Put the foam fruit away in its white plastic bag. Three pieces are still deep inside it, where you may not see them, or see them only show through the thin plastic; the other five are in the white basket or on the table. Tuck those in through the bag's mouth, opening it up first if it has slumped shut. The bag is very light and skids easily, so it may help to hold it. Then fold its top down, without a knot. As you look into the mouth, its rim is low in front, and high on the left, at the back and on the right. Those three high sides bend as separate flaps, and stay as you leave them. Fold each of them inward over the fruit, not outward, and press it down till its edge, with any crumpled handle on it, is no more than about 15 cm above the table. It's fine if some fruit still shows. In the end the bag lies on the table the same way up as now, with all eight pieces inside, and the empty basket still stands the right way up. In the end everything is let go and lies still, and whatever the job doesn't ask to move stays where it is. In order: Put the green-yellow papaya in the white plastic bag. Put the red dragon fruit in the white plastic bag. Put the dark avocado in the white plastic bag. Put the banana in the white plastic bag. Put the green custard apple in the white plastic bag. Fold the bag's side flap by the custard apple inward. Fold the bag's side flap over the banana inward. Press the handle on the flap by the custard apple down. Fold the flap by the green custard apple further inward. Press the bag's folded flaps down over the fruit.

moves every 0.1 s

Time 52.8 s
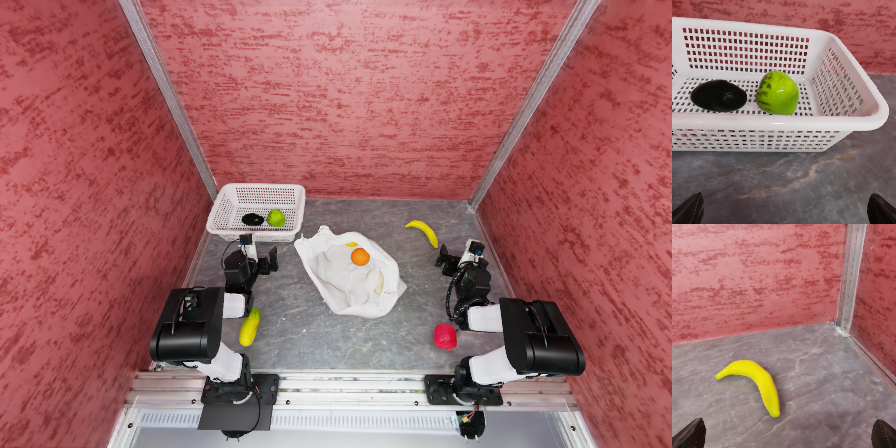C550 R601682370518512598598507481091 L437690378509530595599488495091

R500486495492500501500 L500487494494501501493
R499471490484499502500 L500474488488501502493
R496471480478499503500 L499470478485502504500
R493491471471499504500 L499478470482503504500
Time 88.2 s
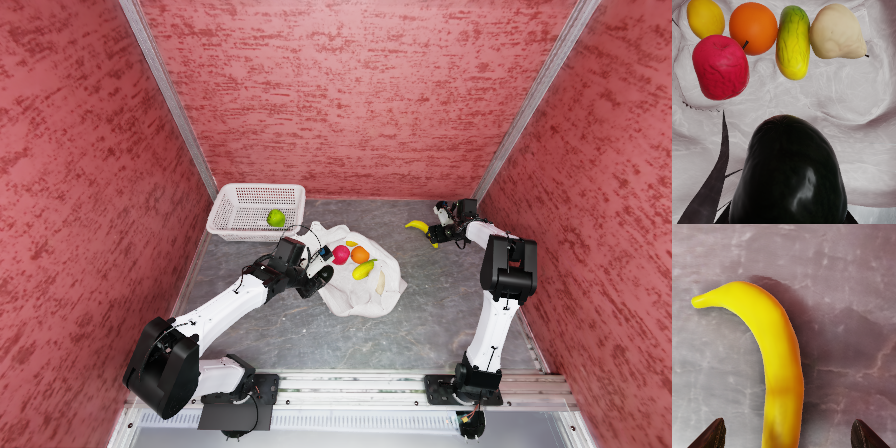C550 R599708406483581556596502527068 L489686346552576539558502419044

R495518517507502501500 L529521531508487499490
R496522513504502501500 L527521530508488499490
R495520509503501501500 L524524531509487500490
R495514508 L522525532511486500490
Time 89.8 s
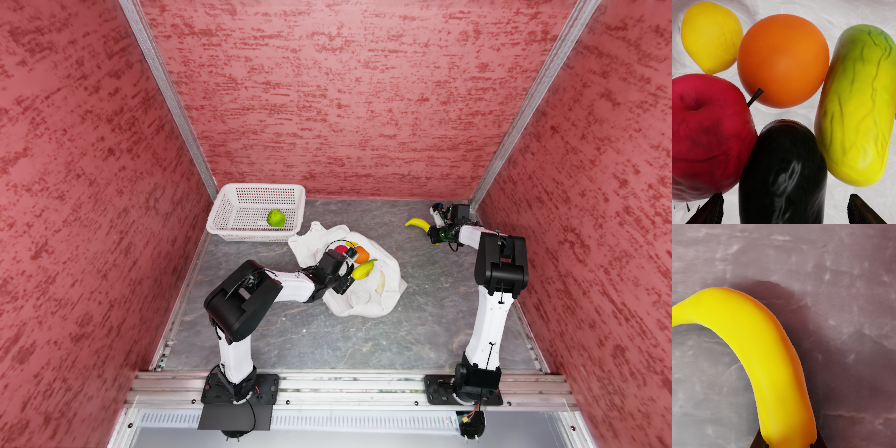C550 R598715412483577562597502525016 L508710366539569561574516435068

R502503498 L502501502
R501489494500502500490 L500502500
R499474489501504501490
R499468488502504501490
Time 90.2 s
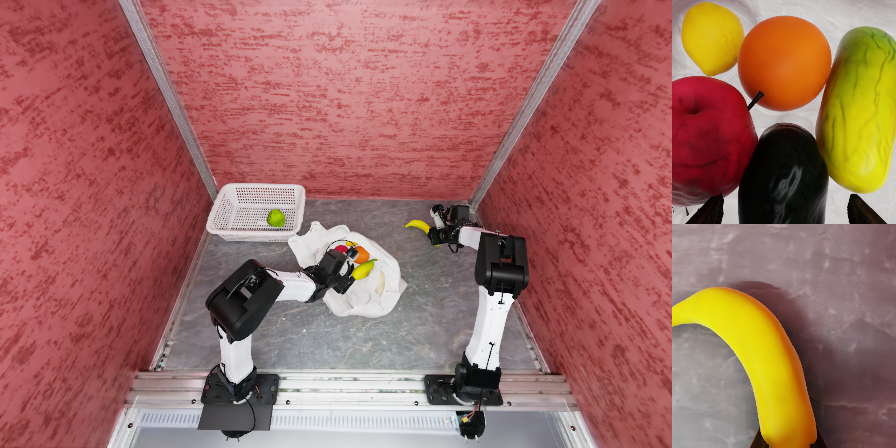C550 R598716410484578561597503523016 L508710367538569562575516436068

R491450485504506501490 L490483486498502499500
R483439482506507501490 L481467471496503499500
R476442479506507502490 L474456465495504498500
R475449480506506502490 L472455467495504498500
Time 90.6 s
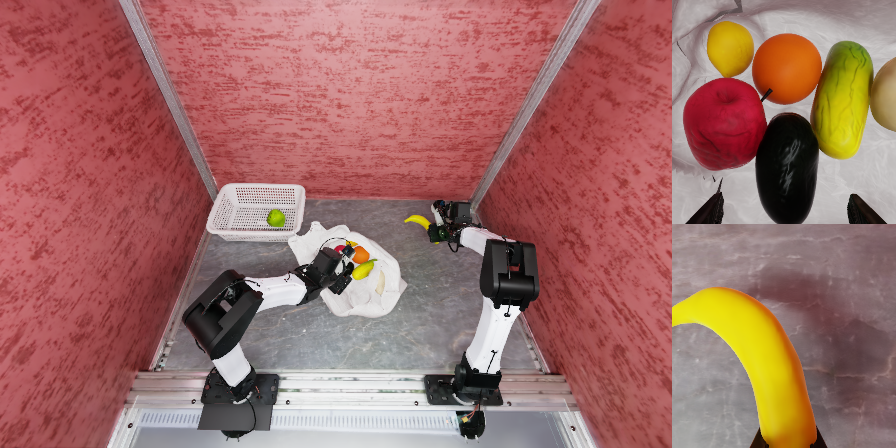C550 R593704406486575564598503518016 L505701362540568562575515435068

R478460481504507502490 L472467469493504500500
R486472484502506501490 L474490473490504503500
R485473484503507501490 L470494472489504504500
R483470482503507501490 L469490471490505503500
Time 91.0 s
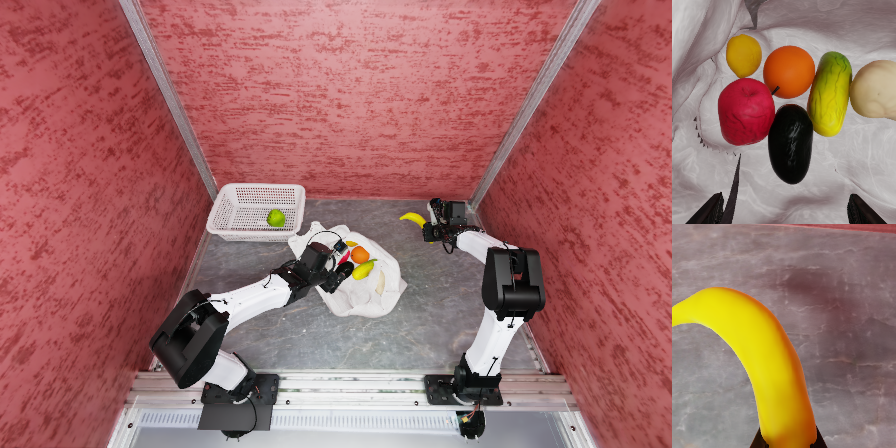C550 R585696401488574566599504514016 L499689357543569559574511433068

R478466478504507501490 L466480470491505502500
R483467485505506501490 L474483475493505501500
R484467484505506501490 L472487476493504502522
R485469482504508501490 L468488478493503502522
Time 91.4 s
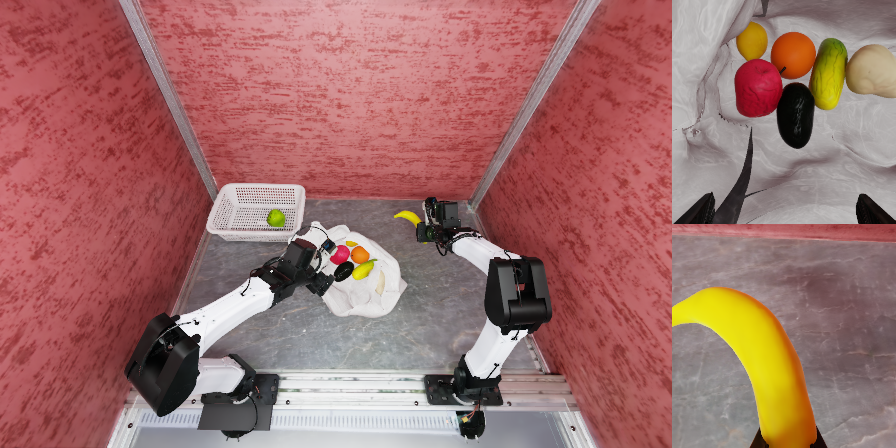C550 R577690396490571569599505510016 L490683352543571555574508433084

R480469477503508501490 L462482478493501502512
R485472482503506501490 L472483482496501501500
R486471483504507501490 L472486482495501501500
R488473481503508501490 L466492481494501501500
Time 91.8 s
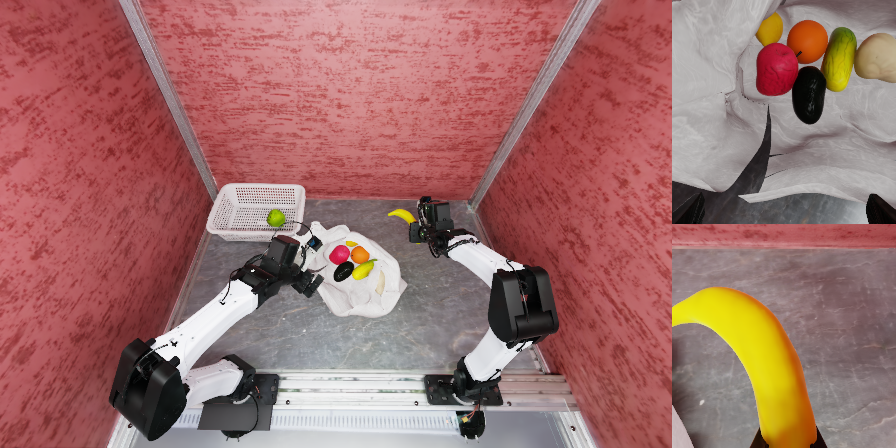C550 R570683392492569572600506506016 L481677349541573555576506435090

R484471477503509501490 L457491482494499502500
R486474480503506501490 L468489483496501501500
R486472480504507501490 L473490488496502500500
R487472478503509501490 L471494493495502500500
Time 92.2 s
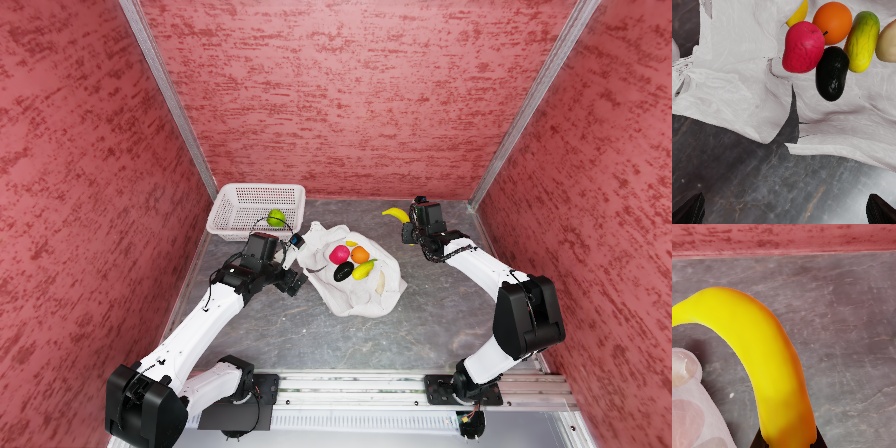C550 R562677387493568573600507502016 L469674348536575555579506439090

R484471476503510501490 L467495497495500500500
R479467474504509501490 L471497505495500500500
R480462475505510501490 L477500512494501500500
R484460478506511501490 L480502517494501500500
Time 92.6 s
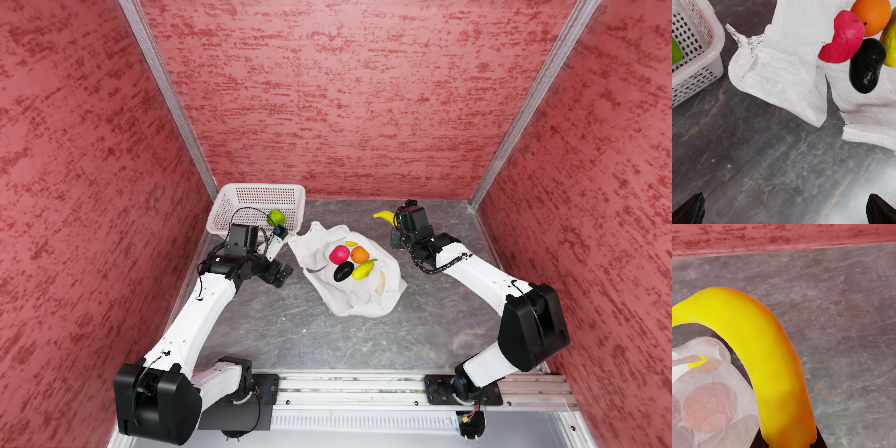C550 R551673379496567574600508498016 L458673353532578554583504445090

R484457480506511502490 L483503522495501499500
R486459480506511502490 L486503526496501499500
R487461479506512502490 L487504531497500499500
R494467483505510501490 L491503523
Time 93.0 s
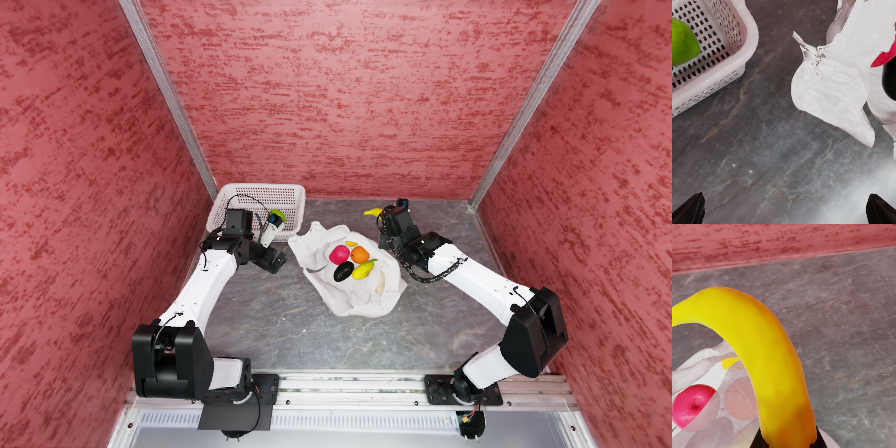C550 R542666374499565576599510493016 L452676364529581550585502448090

R494470483505510501490 L491501525499500499500
R493472483505510501490 L490499529499499499500
R486471480506510501490 L487500537499498499500
R489476484505509501490 L488502528
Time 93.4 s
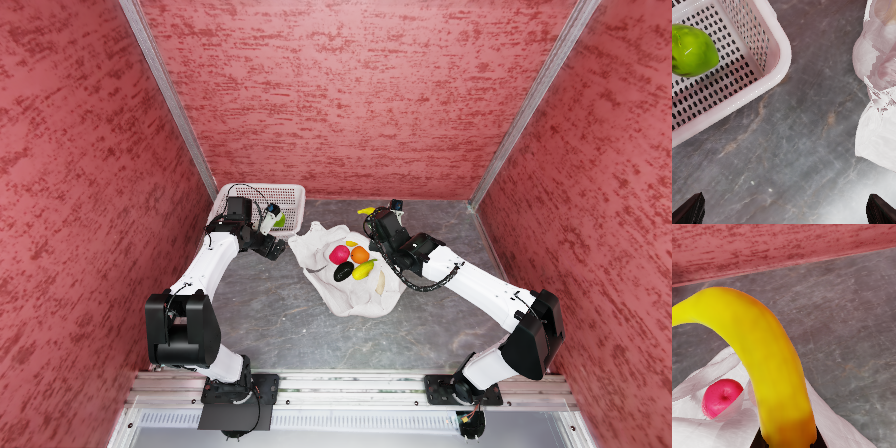C550 R534659368501562578599513489016 L449677375527582550587502450090

R490482485504510500490 L487503527499498499500
R490487485504511499490 L486502529498498499500
R484488482504510499490 L484502537498497499500
R488487485504509499490 L486504527497497499500
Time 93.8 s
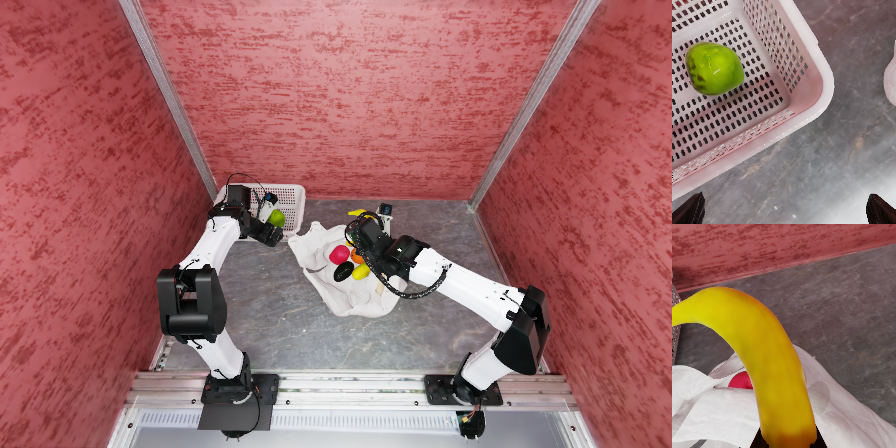C550 R526658363504561579598514484016 L445678388525582551588502453090

R490488486504510499490 L485506523496497500500
R490490486505511499490 L484506523495497500500
R484492483505510499490 L481507531495495500500
R489493485504508499490 L484508522495496500500
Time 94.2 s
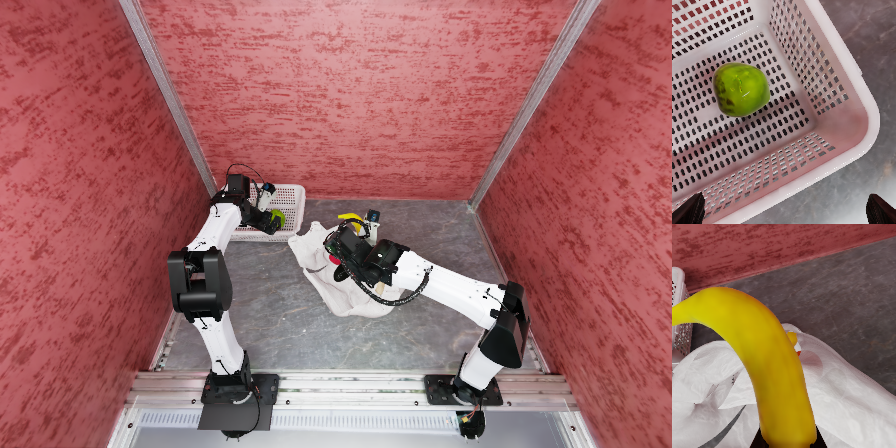C550 R517658358507559580597516480016 L441679399523583551590503456090

R490494487505509499490 L486513520494495500500
R490495487505510499490 L488514522493495499500
R485496486506510499490 L487515529493494499500
R489497487505508498490 L489515520493495499500
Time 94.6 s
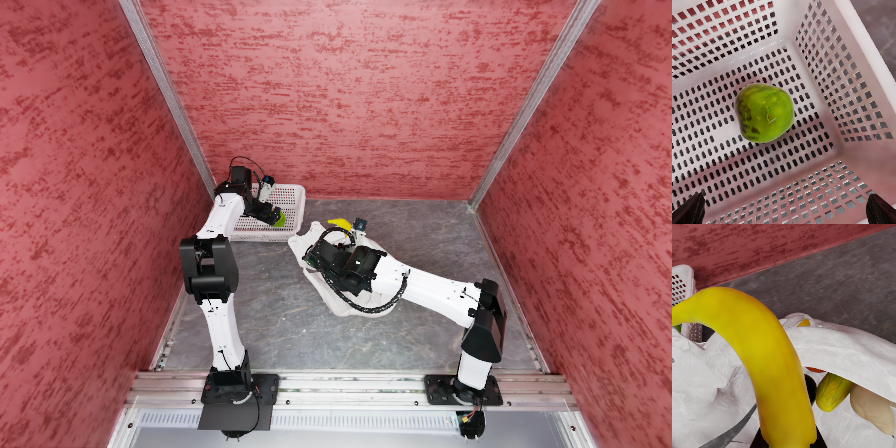C550 R508660354510558581595518475016 L439682411520584551592503460090

R495498490505508497490 L491517512493495499500
R500497494505508497490 L493516507493496499500
R500496495505507498490 L494514509494496499500
R500496495505506497490 L495514507494497499500
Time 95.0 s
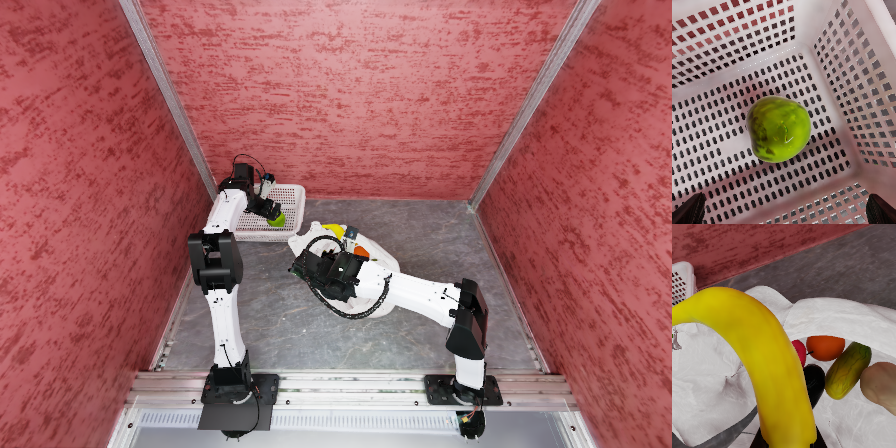C550 R503663351513557581594519471016 L438686417518585550593502463090

R502495495505505497490 L497514503494497499500
R503493497505505497490 L498512501494498499500
R504493498504504496490 L498510500495498499500
R504492499504504496490 L497509500495498499500
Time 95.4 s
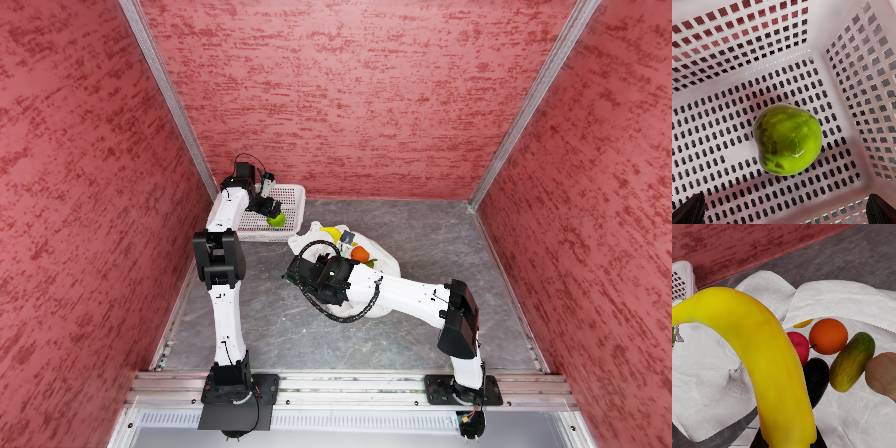C550 R501665350515557581593521469016 L437688420516586549594502466090

R504492498504503496490 L498510499495499499500
R504493497504503496490 L498511499495499499500
R505492498504502496490 L498510497495499499500
R507490500504502495490 L499509495495499499500
